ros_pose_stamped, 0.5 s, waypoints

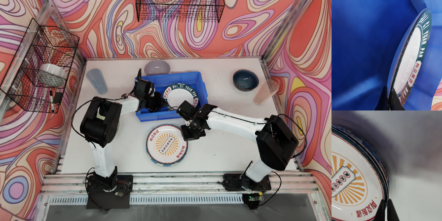R 194 -51 57, -1 18 -98, 20 -96 -18, 3. L 392 53 41, 29 -69 -66, 30 -59 75, 5. Camera -113 47 896, 48 1 -88, -1 -100 -1
right_pose: {position: {x: 0.1941, y: -0.0509, z: 0.0573}, orientation: {x: -0.991, y: -0.103, z: -0.003, w: 0.091}}
right_gripper: {position: 0.0027}
left_pose: {position: {x: 0.3920, y: 0.0526, z: 0.0408}, orientation: {x: 0.890, y: 0.199, z: 0.071, w: 0.404}}
left_gripper: {position: 0.0049}

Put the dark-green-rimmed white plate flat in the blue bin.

right_pose: {position: {x: 0.1943, y: -0.0506, z: 0.0574}, orientation: {x: -0.990, y: -0.106, z: -0.003, w: 0.095}}
right_gripper: {position: 0.0024}
left_pose: {position: {x: 0.3919, y: 0.0551, z: 0.0351}, orientation: {x: 0.893, y: 0.206, z: 0.072, w: 0.394}}
left_gripper: {position: 0.0000}
